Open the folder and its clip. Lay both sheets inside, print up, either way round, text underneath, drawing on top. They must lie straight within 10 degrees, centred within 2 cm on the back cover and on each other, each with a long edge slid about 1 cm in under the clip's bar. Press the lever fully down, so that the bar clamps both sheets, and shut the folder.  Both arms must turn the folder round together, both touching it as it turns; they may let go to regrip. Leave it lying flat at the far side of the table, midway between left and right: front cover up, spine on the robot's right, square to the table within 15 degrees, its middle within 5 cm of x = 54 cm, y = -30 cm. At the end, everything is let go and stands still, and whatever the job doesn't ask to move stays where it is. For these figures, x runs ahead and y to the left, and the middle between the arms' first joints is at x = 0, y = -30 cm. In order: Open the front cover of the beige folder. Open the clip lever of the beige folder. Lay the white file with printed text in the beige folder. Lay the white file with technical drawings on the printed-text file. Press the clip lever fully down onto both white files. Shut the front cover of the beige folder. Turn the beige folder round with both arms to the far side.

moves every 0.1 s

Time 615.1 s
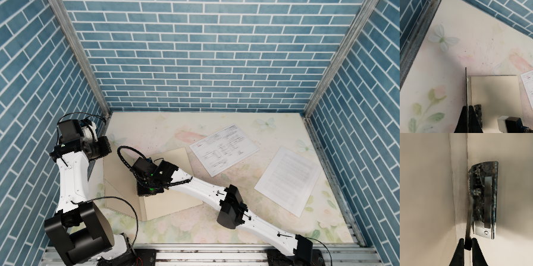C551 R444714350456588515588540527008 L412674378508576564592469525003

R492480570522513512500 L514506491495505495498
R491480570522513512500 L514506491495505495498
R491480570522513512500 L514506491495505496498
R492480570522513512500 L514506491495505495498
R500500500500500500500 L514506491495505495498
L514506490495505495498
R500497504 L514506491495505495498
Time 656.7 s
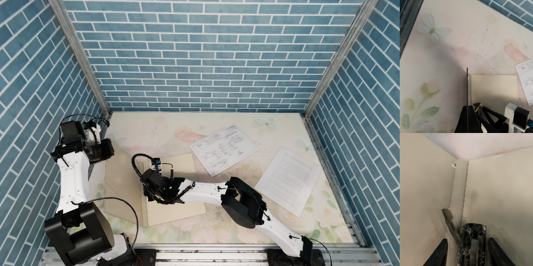C551 R448718361449568553586539532055 L416675375516578560591465521003

R531449492503502506538 L498499501
R533443494503502508520 L497499501
R526451496504502508500 L497499501
R530462497502503506500 L497499501
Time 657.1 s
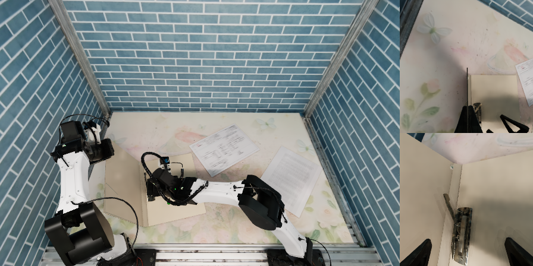C551 R458708357448567553585541532084 L416675375516578560591465521003

R535469500501504504500 L497499501
R540474500500505503500 L497499501
R542474502499507503500 L497499501
R543476502499508503500 L497499501
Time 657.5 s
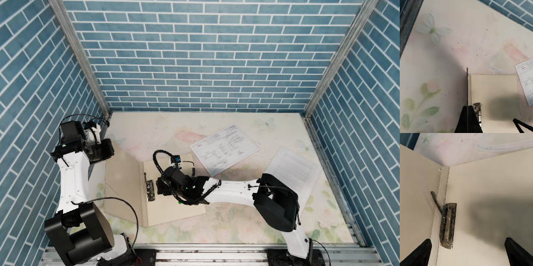C551 R470704357451568554587540529084 L416675375516578560591465521003

R546480502498509502500 L497499501
R550485502497509501500 L497499501
R552488502496510500500 L498499501
R552490502496510499500 L497499501
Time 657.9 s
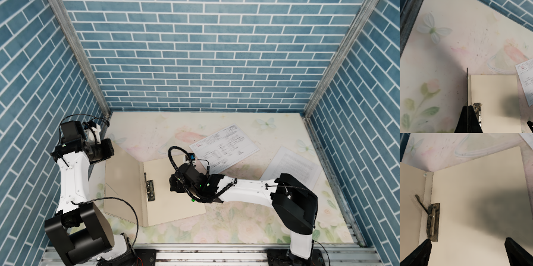C551 R484702358456571555590539520084 L416675375516578560591465521003

R538491500497508500500 L497499501
R539493499496508499500 L497499501
R543495498496508499500 L497499501
R551496498495509498500 L497499501
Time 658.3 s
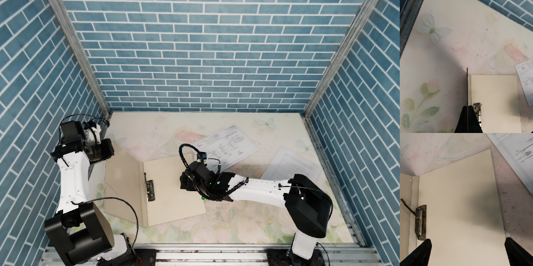C551 R495702359462574556592538512084 L416675375516578560591465521003

R541494498496507499500 L497499501
R539494497496507499500 L497499501
R541497496495507498500 L497499501
R550500494494508497500 L497499501
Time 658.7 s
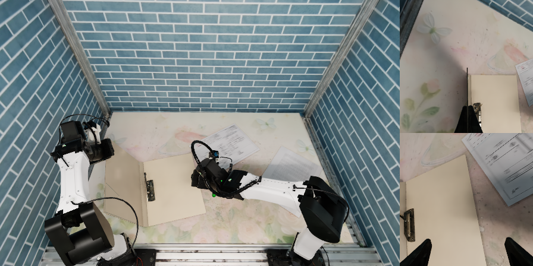C551 R507701360468577556593536505084 L416675375516578560591465521003

R540499496496507498500 L497499501
R540499495496507498500 L497499501
R542500494495507498500 L498499501
R551502494494508497500 L497499501
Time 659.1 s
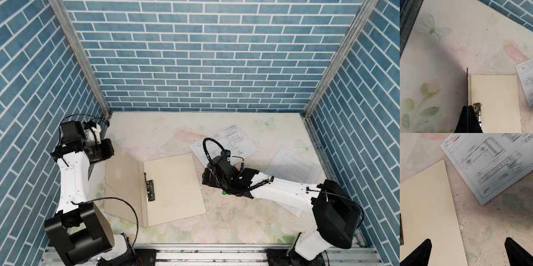C551 R519701360474579555594534496084 L416675375516578560591465521003

R541500495495507498500 L497499501
R540500494495506498500 L497499501
R541503493495506497500 L497499501
R550505491493507496500 L497499501
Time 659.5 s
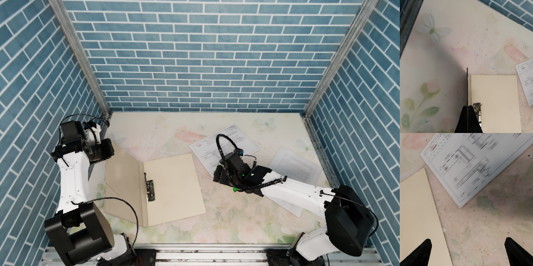C551 R531700361480582553594532487084 L416675375516578560591465521003

R540503492495505496500 L497499501
R539502491495505496500 L497499501
R541504491494504496500 L497499501
R549506490493506495500 L497499501
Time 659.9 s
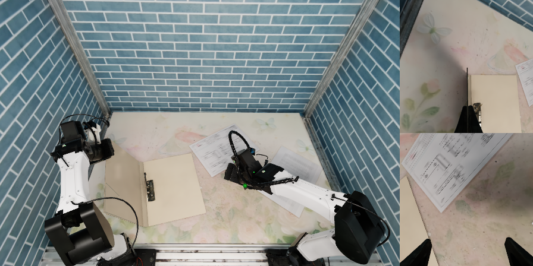C551 R543700362486585551593529479084 L416675375516578560591465521003

R540505491495504496500 L497499501
R537505489495504496500 L497499501
R540506489494504496500 L497499501
R546506489493505496500 L497499501
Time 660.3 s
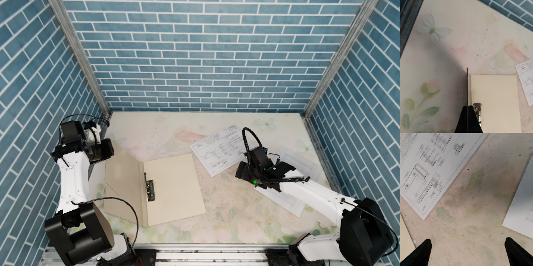C551 R555700362492587549592525471084 L416675375516578560591465521003

R538505490494504496500 L497499501
R535505488494503496500 L497499501
R538506488493503496500 L497499501
R545506488493504496500 L497499501
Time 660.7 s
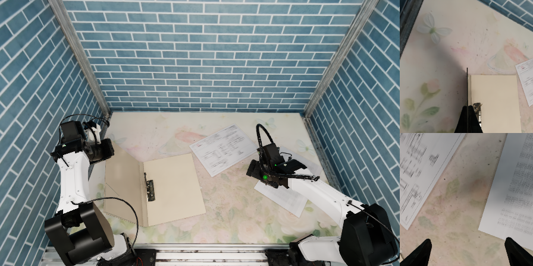C551 R567700363498589546591521463084 L416675375516578560591465521003

R535505488494503497500 L497499501
R533505487494502497500 L497499501
R535506487493503497500 L497499501
R543505489493505496500 L497499501
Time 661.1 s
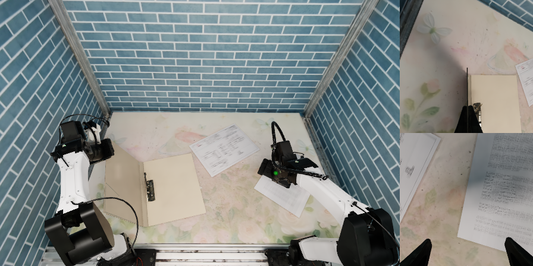C551 R580701363504591542589516456084 L416675375516578560591465521003

R532504489494503497500 L497499501
R530504490494502497500 L497499501
R532504492494503497500 L497499501
R539504494494505497500 L497499501
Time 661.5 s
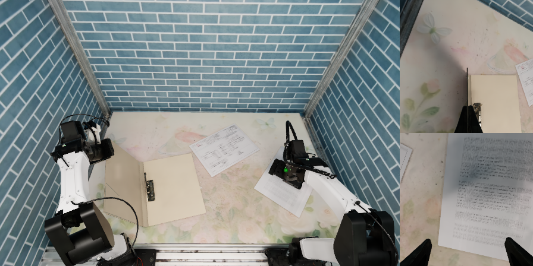C551 R592702362509592537586511450084 L416675375516578560591465521003

R543507495493506497500 L497499501
R540508495493505497500 L497499501
R534509494493504497500 L497499501
R522506494495501498500 L497499501
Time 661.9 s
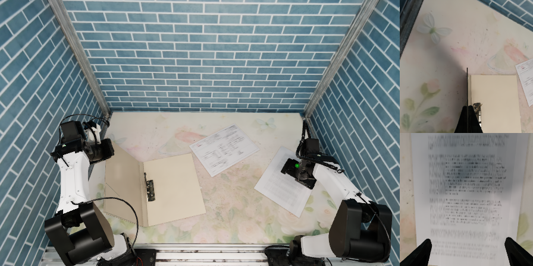C551 R605704362515594531581506442084 L416675375516578560591465521003

R517505495496501498500 L497499501
R516505495497501498500 L497499501
R517505496497502498500 L497499501
R515505496497502498500 L497499501
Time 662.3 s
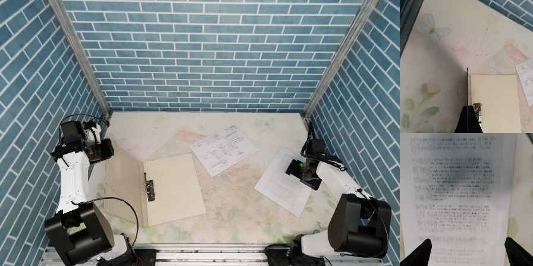C551 R610706361517595527580503441084 L416675375516578560591465521003

R513503498498502498500 L497499501
R511502499 L497499501
R511502498499502498500 L497499501
R511502498499502498500 L497499501
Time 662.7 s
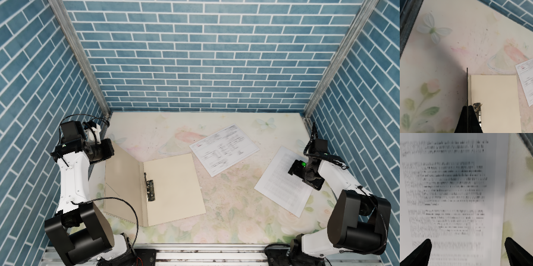C551 R613707361517595526579502439084 L416675375516578560591465521003

R511502498498502498500 L497499501
R509501498499502498500 L497499501
R506500498 L497499501
R504500497 L497499501
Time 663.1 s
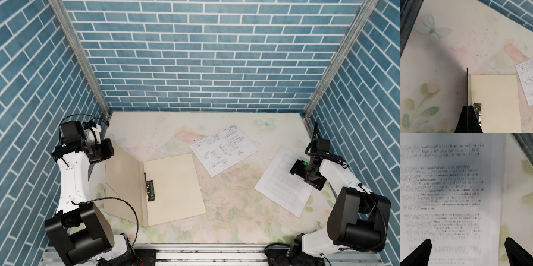C551 R615708361518595525579501438084 L416675375516578560591465521003

R503500497 L497499501
R503500496 L498499501
R503500496 L497499501
R502500496 L497499501
R501500497 L497499501
R500500497 L498499501
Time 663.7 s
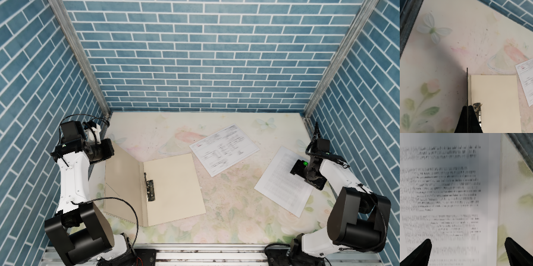C551 R616708361520595524578500438084 L416675375516578560591465521003

R500500497 L497499501
R499500497 L497499501
R499500498 L497499501
R499501498 L497499501
R499500498 L497499501
R499500498 L497499501
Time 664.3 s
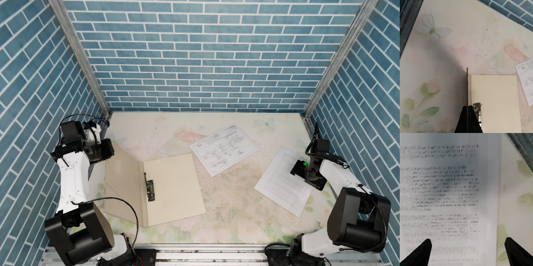C551 R616708361520595524578500438084 L416675375516578560591465521003

L497499501
L497499501
L497499501
L497499501
R501513501 L497499501
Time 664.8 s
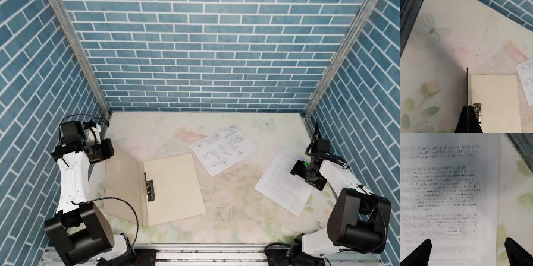C551 R616708361520595525578500438084 L416675375516578560591465521003

R503524502499499500500 L497499501
R504532504 L497499501
R506535507 L497499501
R504531508 L498499501
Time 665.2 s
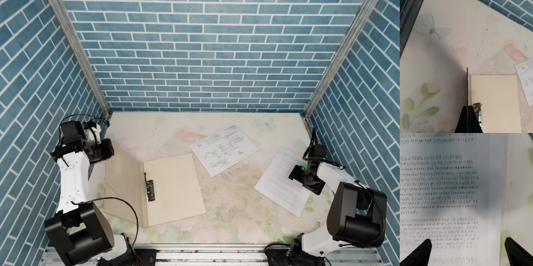C551 R616717359519596522578498438084 L416675375516578560591465521003

R503526508502498500500 L497499501
R500524503500498501500 L497499501
R497524498498498502500 L497499501
R495524493496499503500 L497499501
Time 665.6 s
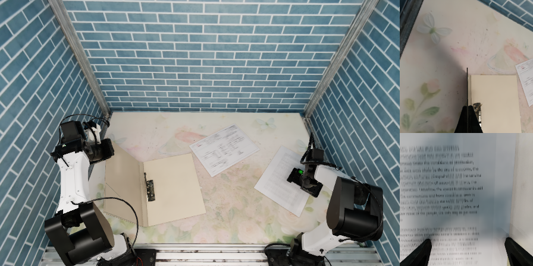C551 R617722360520595523579499438084 L416675375516578560591465521003

R493525489494499504500 L497499501
R491529483491499505500 L497499501
R491528480490499505500 L497499501
R489531476488499506500 L497499501
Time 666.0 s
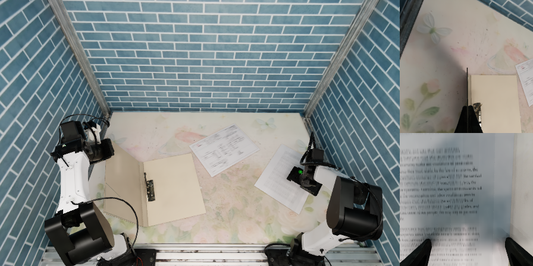C551 R618722362521594528579501438084 L416675375516578560591465521003

R487533472486499507500 L497499501
R486535470485499507500 L497499501
R485537467484499508500 L497499501
R483540464482499509500 L497499501
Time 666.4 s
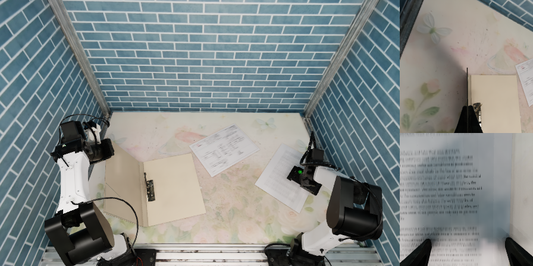C551 R618722363523593530578501438084 L416675375516578560591465521003

R482542461481499509500 L497499501
R481541460480499510500 L497499501
R481540459481499510500 L497499501
R481539459480499510500 L497499501
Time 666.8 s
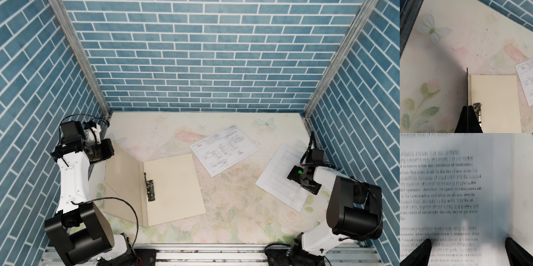C551 R619722364524592531578501438084 L416675375516578560591465521003

R480539459480499510500 L497499501
R480540458480499510500 L497499501
R480539458480499510500 L497499501
R481539458480499510500 L497499501
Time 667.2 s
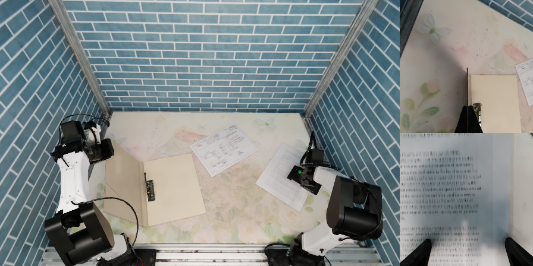C551 R619722364524592531578501438084 L416675375516578560591465521003

R480540457479499511500 L497499501
R480540457479499511500 L497499501
R480540457479498511460 L497499501
R480539458479498511460 L497499501
